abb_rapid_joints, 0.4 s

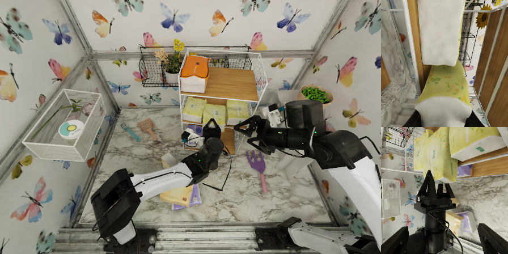R joints 23 70 89 -58 -22 51, 271 -125 352, 52 63 -58, -6 -65 -76, 89. L joints -57 99 66 28 -48 -95, 376 -29 280, 99 -14 -4, 4 1 100, 38. Camera -51 62 797, 63 0 -78, -1 -100 0
T_ROB_R: MoveAbsJ [22.5,69.8,88.6,-58.2,-21.8,51.4], vmax, fine, tool0;
T_ROB_R: g_MoveTo 89.4;
T_ROB_L: MoveAbsJ [-57.4,99.4,66.1,28.4,-48.5,-94.7], vmax, fine, tool0;
T_ROB_L: g_MoveTo 38.1;

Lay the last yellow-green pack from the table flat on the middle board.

T_ROB_L: MoveAbsJ [-57.4,99.8,66.1,29.0,-48.1,-94.0], vmax, fine, tool0;
T_ROB_L: g_MoveTo 16.9;
